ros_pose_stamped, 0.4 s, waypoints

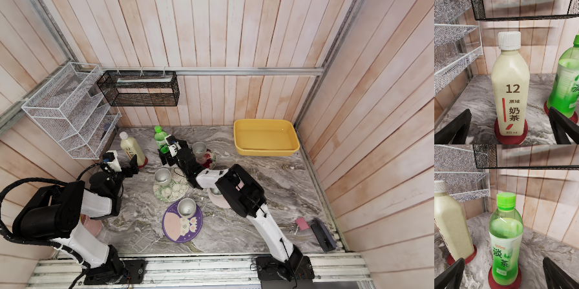R 477 163 154, 77 63 -6, 63 -78 0, 93. L 420 356 145, 100 2 -6, 2 -100 0, 94. Camera -51 -59 801, 64 -1 -77, -2 -100 0
right_pose: {position: {x: 0.4771, y: 0.1631, z: 0.1535}, orientation: {x: -0.686, y: -0.246, z: -0.646, w: 0.228}}
right_gripper: {position: 0.0935}
left_pose: {position: {x: 0.4197, y: 0.3560, z: 0.1446}, orientation: {x: -0.727, y: -0.004, z: -0.687, w: 0.007}}
left_gripper: {position: 0.0945}

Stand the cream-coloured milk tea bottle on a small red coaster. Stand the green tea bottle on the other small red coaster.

finished: true
